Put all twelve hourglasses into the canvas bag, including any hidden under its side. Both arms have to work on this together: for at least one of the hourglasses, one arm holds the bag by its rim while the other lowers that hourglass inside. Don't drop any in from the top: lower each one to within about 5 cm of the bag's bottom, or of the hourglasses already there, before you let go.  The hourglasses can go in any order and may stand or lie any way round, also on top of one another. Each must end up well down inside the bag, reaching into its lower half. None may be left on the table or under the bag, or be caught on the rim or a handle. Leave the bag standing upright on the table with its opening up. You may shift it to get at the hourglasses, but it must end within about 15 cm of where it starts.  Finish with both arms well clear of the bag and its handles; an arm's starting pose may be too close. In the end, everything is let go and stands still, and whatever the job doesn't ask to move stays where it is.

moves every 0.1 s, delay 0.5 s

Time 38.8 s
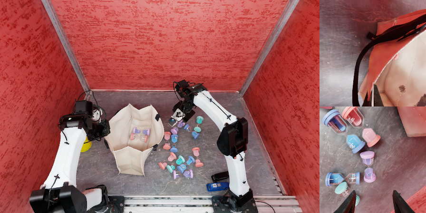C551 R530689381484598509427481565055 L442672352525588541592465519002

R503521497498497496500
R504519497498498496500
R504517497498498496500
R504516496498498496500
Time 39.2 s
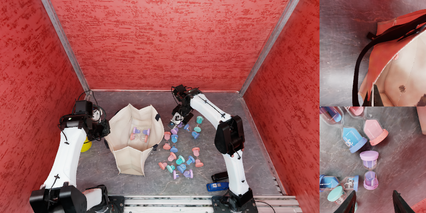C551 R531698384488599509424485563055 L442672352525588541592465519002

R504517496497498496500
R504517495497498495500
R504515495497498495500
R505512494497498495500
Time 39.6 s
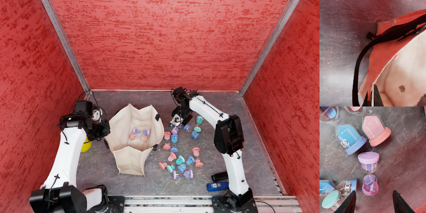C551 R531703385488599510424484563055 L442672352525588541592465519002

R505509493497498496500
R505508492497498496500
R505508492496498496500
R504506493497498496500
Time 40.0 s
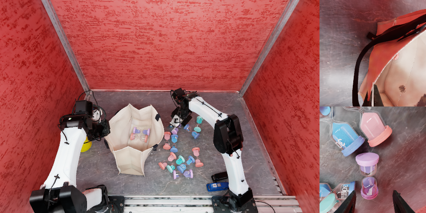C551 R531705385488599510424484563055 L442672352525588541592465519002

R503504494497499497500
R502501495
R500499497
R500498499
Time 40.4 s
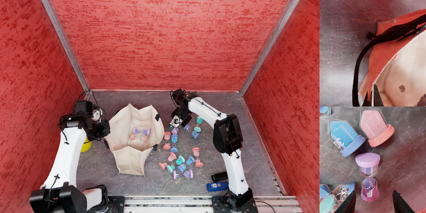C551 R531707385489599510423485562055 L442672352525588541592465519002

R499498500
R499498502
R499498502
R499498502
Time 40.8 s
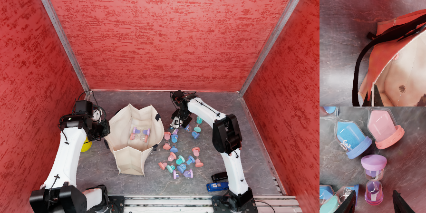C551 R532708384492599507422489562055 L442672352525588541592465519002

R499498502
R499499502
hold
hold
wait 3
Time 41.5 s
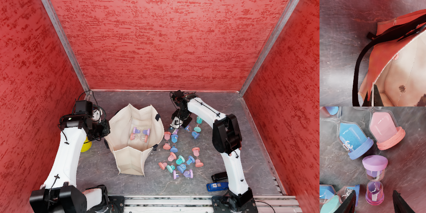C551 R532708384492599507422489562055 L442672352525588541592465519002

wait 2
R501509504
R502519508500500501500
R501529509
R499535507
R499533504
R499528504
R498519504501500502495
R499512503501500502495
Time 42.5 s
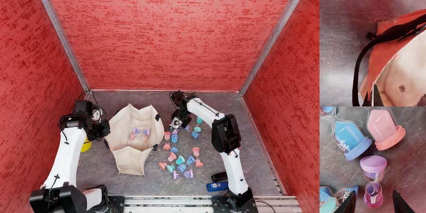C551 R532711385492599507422489562055 L442672352525588541592465519002

R499509502501500502492
R500509500500500501492
R501509499499500501492
R501509498499500501492
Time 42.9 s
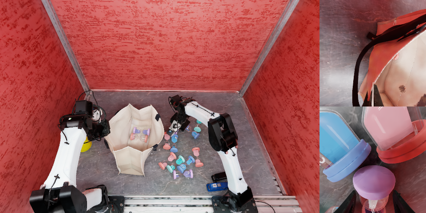C551 R531720385492600506422490561054 L442672352525588541592465519002

R502496498499500500492
R503484497499500500492
R504469496499500501492
R504455496500500501492
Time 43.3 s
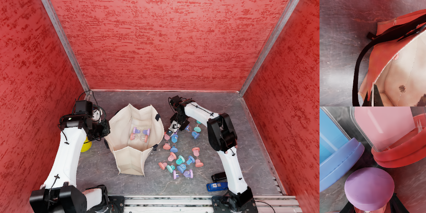C551 R531722387491599508422488561043 L442672352525588541592465519002

R504439495501501504495
R505425492502502506506
R505421490503503508500
R504424489503504509500
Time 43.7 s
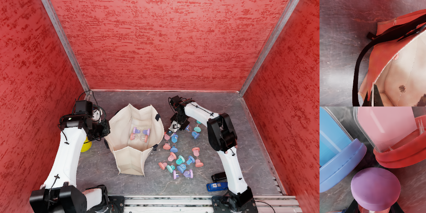C551 R531721386492599507422489561035 L442672352525588541592465519002

R503446490502503508500
R502467491500502505500
R502482493499502504500
R501485496500502503500
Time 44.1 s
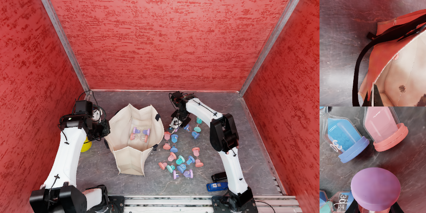C551 R532710385491599506422489562035 L442672352525588541592465519002

R500484499501502504500
R500484500502502503500
R500485500502501503500
R500486500503501503500
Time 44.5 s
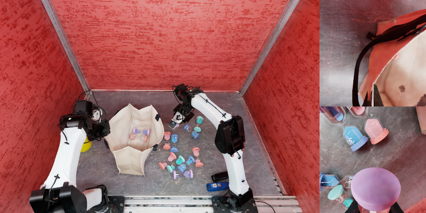C551 R532697384487599508423485563035 L442672352525588541592465519002

R500488500502500502500
R500494500
hold
R500505500
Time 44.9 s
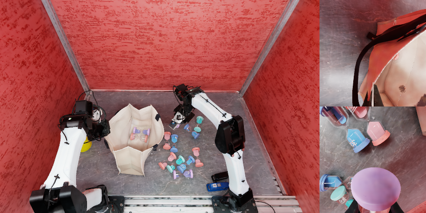C551 R532696383486599506424485564035 L442672352525588541592465519002

R500505500
R500505500
R500505500
R500504500
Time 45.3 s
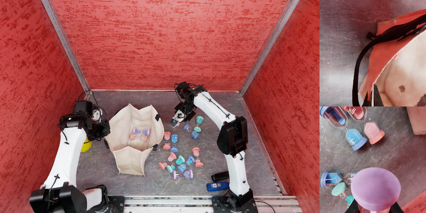C551 R532692383484598509425482564035 L442672352525588541592465519002

R500504500
R500504500
R500504500
R500504500
R497490496500502502500
R495477492500504505500
R488456484501508509500
R483436478502511513500
R475422472504513516500
R478434476504509513500
R474438472503510513500
R469448470500513512500
R462448466500515513500
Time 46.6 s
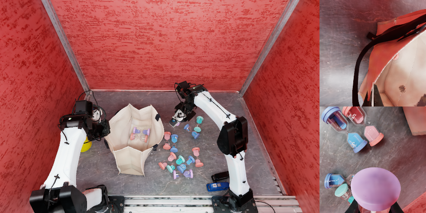C551 R532689381482598508429481567035 L442672352525588541592465519002

R458450466501515514500
R461455469501516513500
R468462477501515512500
R468471482501516510500
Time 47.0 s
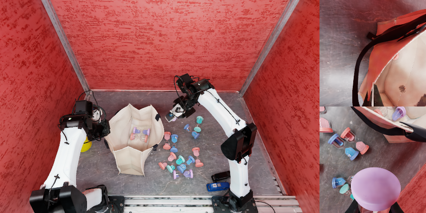C551 R524670375471595514438470573035 L442672352525588541592465519002

R466478484501517510500
R465483486501516509500
R462493491501517509500
R460500496500518509500
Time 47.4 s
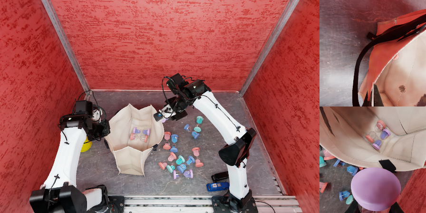C551 R510660365464592516449466579035 L442672352525588541592465519002

R461506501500517508500
R462519505498517507500
R464527508498516506500
R468527509498515506500
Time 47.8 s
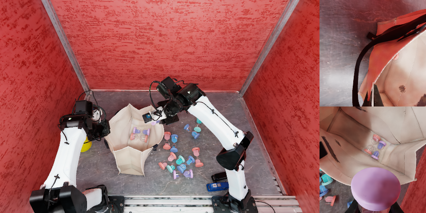C551 R500656357461590518461466586035 L442672352525588541592465519002

R469531509498514506500
R470533510498514506500
R472533510499513506500
R473535510499512506500
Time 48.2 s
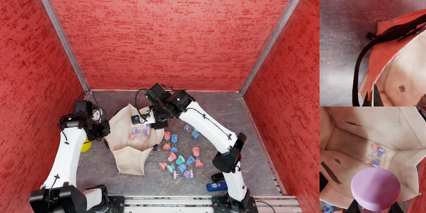C551 R490660354460589520474468591035 L442672352525588541592465519002

R474536510499512507500
R475534510499511507500
R476535510499511507500
R476536509499510507500
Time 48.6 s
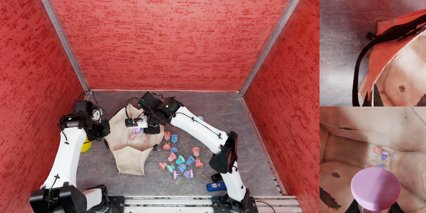C551 R484671354462590520486473595035 L442672352525588541592465519002

R478535508499510506500
R479537507499509506500
R480536507499509507500
R482534506500509506500
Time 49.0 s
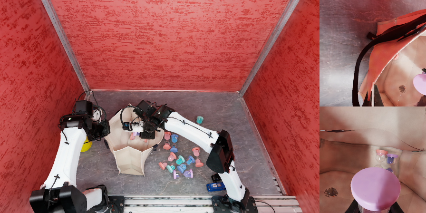C551 R479684354463591518496478598035 L442672352525588541592465519002

R483524506501507506500
R483518505501506506500
R485515505502505506500
R487515505502504505500
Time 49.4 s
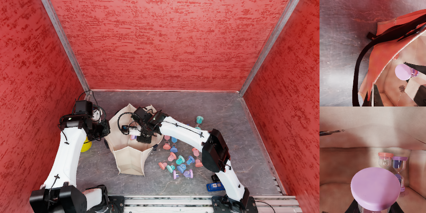C551 R476697355464591517504483598035 L442672352525588541592465519002

R489516504501504504500
R489514503501503504500
R490512502501503504500
R491511502502503504500
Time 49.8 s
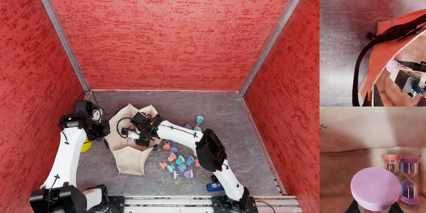C551 R474705356463591517511486598035 L442672352525588541592465519002

R490511501501502504500
R491512501501502503500
R491509501502502503500
R492506501502501503500
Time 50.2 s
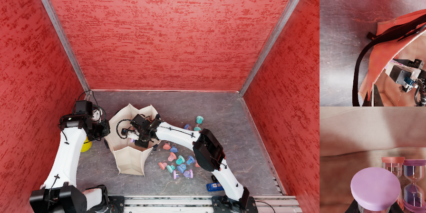C551 R473710356463591518514487598035 L442672352525588541592465519002

R492503501502501503500
R492502501502501503500
R492502501502501503500
R492502501502501503500
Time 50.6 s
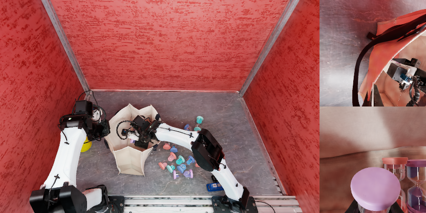C551 R473712357462591518516488598035 L442672352525588541592465519002

R494502501502500502500
R497502501
R499502502
R500501502
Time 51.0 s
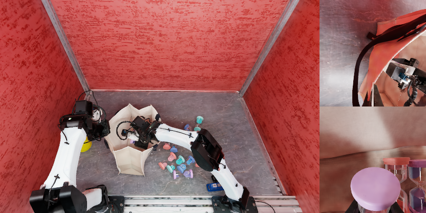C551 R472713356462591518517488598035 L442672352525588541592465519002

hold
hold
hold
hold
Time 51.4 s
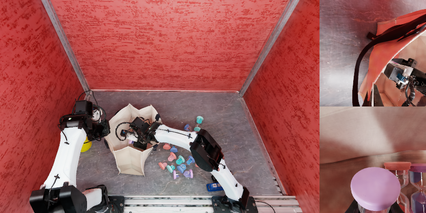C551 R470713356460590519517487598035 L442672352525588541592465519002

R501499500500500500514
R501498500500500500514
R503492500500502500509
R504486500499504501500
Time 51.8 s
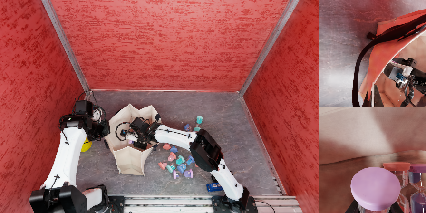C551 R470714357460590520517486598035 L442672352525588541592465519002

R508470499499508502500
R512453498499512502500
R517431498499516504500
R520411498500520506500
